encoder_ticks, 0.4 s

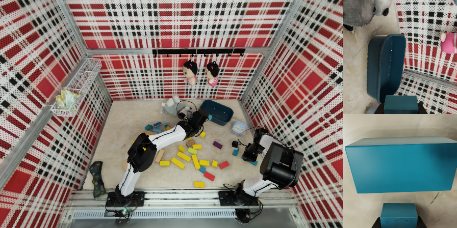R joints -27 92 49 -46 0 -83, 225 -424 15, 1 -1 -100, 82 -58 1, 28. L joints -53 121 99 -9 -26 -106, 428 -124 194, 82 -33 -46, 43 -15 89, 29. Camera -119 52 888, 63 0 -78, 0 -100 -1
1735,3091,2602,1523,2049,1099,28,1450,3423,3176,1951,1747,842,29

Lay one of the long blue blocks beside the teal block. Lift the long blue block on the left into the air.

1735,3091,2602,1523,2048,1094,17,1448,3437,3183,1971,1737,837,18
